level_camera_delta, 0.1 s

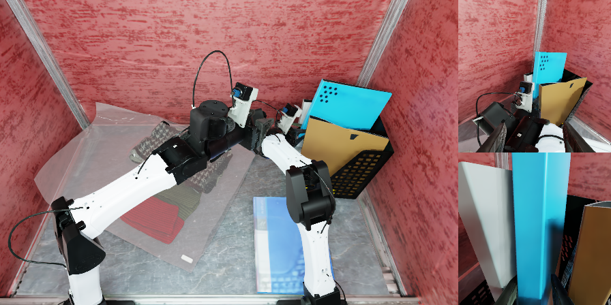R 258 652 640, 93 8 36, 37 -15 -92, 29. L 82 466 500, 72 15 68, 70 -12 -71, 61. Camera 872, 0 77 64, 100 -1 0

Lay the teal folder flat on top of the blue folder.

R501495502498499500496 L500500500500500500499
